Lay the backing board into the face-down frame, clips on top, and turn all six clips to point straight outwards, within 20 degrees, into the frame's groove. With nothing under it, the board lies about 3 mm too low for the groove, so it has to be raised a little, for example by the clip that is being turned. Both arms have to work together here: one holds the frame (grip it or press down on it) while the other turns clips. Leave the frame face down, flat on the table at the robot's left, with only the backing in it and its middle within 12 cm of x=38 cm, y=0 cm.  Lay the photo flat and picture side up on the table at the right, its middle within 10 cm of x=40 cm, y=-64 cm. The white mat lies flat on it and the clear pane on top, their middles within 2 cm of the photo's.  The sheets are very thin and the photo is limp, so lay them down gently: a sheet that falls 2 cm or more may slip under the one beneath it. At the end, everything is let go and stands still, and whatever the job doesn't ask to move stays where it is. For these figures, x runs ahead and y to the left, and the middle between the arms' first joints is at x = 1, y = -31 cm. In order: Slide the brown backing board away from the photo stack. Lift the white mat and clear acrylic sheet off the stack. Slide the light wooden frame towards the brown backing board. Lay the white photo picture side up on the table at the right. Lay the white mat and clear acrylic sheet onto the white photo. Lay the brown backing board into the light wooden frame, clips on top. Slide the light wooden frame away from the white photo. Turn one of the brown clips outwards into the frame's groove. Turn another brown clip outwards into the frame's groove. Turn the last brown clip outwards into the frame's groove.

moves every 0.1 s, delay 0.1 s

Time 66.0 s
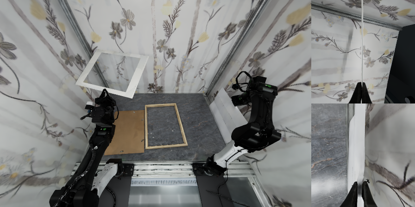C551 R648632358526589537596471502009 L427595353470472591488406468002

R500495499
R499495499
R499496500
hold
hold
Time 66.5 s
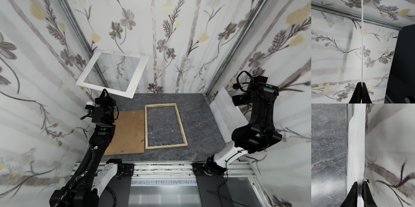C551 R648631358527588539595470501009 L427595353470472591488406468002

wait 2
R485503500500500501492
R470504500500500502492
R472504499
R467501502
R466502501501502502492
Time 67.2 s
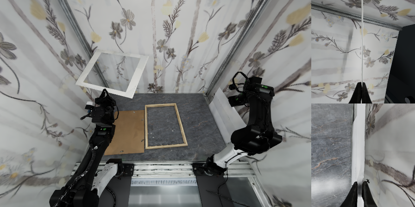C551 R640632357525589538596471504009 L427595353470472591488406468002

R474504500500503502492
R469505501500503502492
R467507500500504502492
R469508500500503502492
R465508500501503503492
